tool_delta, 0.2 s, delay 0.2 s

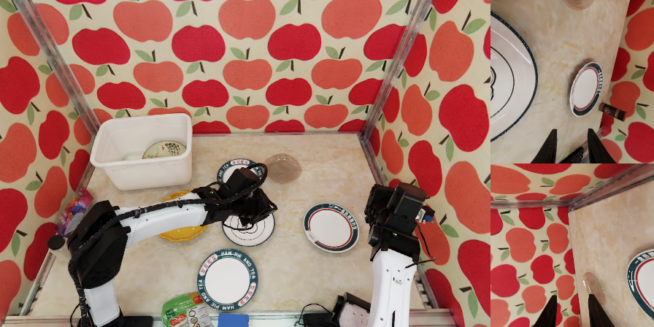R 354 638 431, 21 46 86, -11 89 -45, 32. L 66 724 428, 67 68 30, 66 -73 19, 32. Camera 858, -1 76 64, 100 1 0

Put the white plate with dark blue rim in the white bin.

R500500500500500500501 L461508536497504493501
